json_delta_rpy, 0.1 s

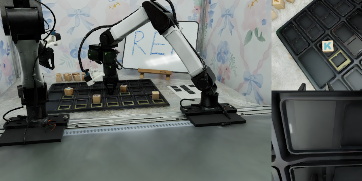R 256 48 18, 4 1 -100, 100 0 4, 1. L 247 299 154, 54 -28 -79, -62 -77 -15, 27. Camera -756 90 373, 93 -15 -32, -16 -99 0

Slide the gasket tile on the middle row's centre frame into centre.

{"right": {"position": {"x": 0.7, "y": 0.1, "z": 7.8}}, "left": {"grip": 0.29}}
